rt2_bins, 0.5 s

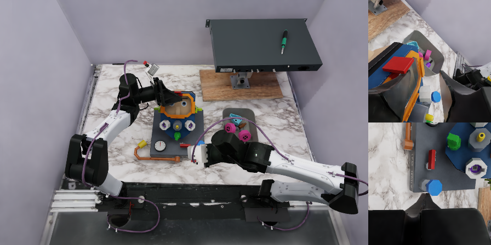R 150 -39 177, 32 68 -66, 87 5 48, 0. L 353 65 262, 33 -94 -6, -72 -29 63, 44. Camera -164 42 956, 49 -1 -87, -1 -100 1

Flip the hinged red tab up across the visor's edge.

0 128 128 128 128 128 128 255 127 126 128 127 128 129 131
